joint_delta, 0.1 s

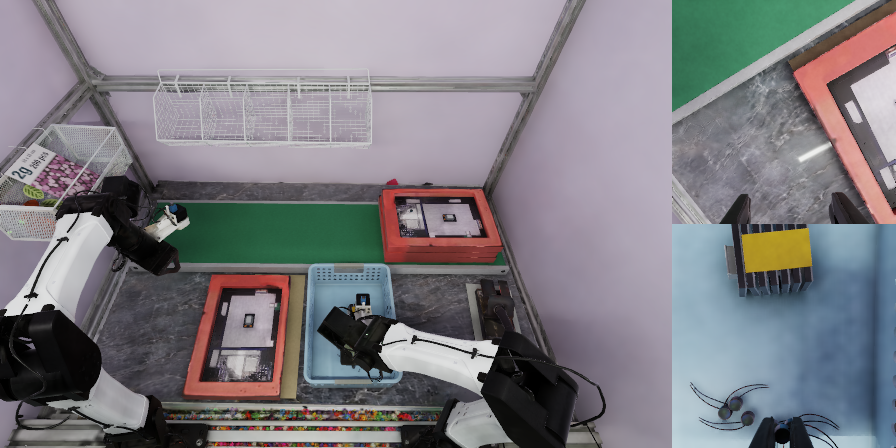R joints 55 81 41 -39 19 53, 191 -129 43, 39 -3 -92, 0 -100 3, 7. L joints 7 92 87 -73 8 36, 330 322 185, 20 -13 -97, -50 -86 1, 47. Camera -108 -61 873, 63 0 -78, 0 -100 1

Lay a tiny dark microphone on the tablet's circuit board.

R500483531467502499495 L500500500500500500501
